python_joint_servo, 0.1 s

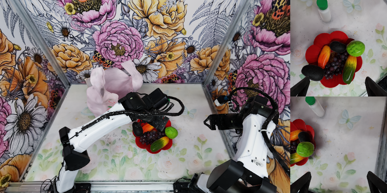R joints -39 79 79 -77 -28 -42, 258 -403 223, 47 24 -85, 17 -97 -18, 94. L joints -60 122 133 -73 -7 -21, 272 -117 229, 34 -33 -88, -61 -79 6, 94. Camera -63 -60 797, 64 -1 -76, -1 -100 0
right.servo_j([-0.673, 1.371, 1.378, -1.345, -0.486, -0.732])
right.gripper.move(0.094)
left.servo_j([-1.041, 2.130, 2.321, -1.276, -0.123, -0.369])
left.gripper.move(0.094)

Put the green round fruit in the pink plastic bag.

left.servo_j([-1.098, 2.246, 2.293, -1.129, -0.024, -0.094])
